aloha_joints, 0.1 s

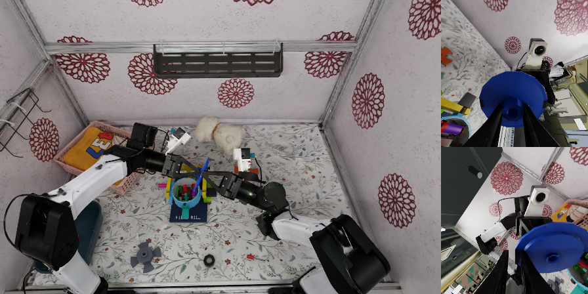R joints 31 83 29 76 -39 73, 260 -23 311, 28 91 30, 59 8 -80, 18. L joints -21 98 78 -29 73 -9, 300 16 274, -17 -96 -22, -58 -8 81, 30. Camera -136 -55 900, 65 -1 -76, -2 -100 0
[-0.370, 1.712, 1.357, -0.506, 1.276, -0.155, 0.34, 0.535, 1.447, 0.512, 1.333, -0.682, 1.269, 0.21]

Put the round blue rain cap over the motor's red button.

[-0.368, 1.705, 1.350, -0.495, 1.278, -0.169, 0.19, 0.528, 1.445, 0.504, 1.335, -0.691, 1.272, 0.22]
